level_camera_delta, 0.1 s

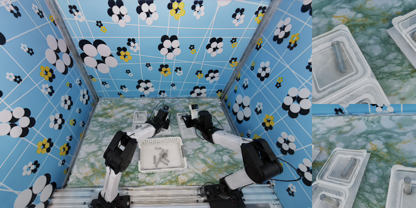R 205 728 521, -46 45 76, 88 29 37, 25. L 71 776 529, 31 67 67, 91 -1 -41, 22. Camera 878, 1 75 66, 100 -1 0

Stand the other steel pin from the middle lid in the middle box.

R478511513487506495499 L482463471520511497501
